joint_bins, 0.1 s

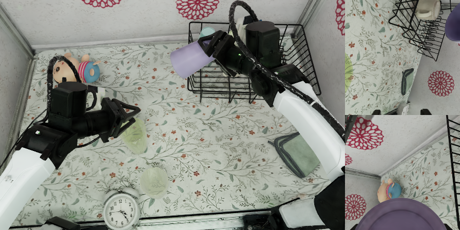R joints 15 88 79 -19 -18 55, 439 -127 304, 75 52 -41, -4 -59 -81, 68. L joints -22 69 57 -28 31 -68, 284 95 238, 42 -72 -55, 29 -47 83, 35. Camera -40 -3 835, 47 -1 -88, -7 -100 -2

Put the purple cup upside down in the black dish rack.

127 141 147 116 136 117 125 124 130 135 116 117 134 98
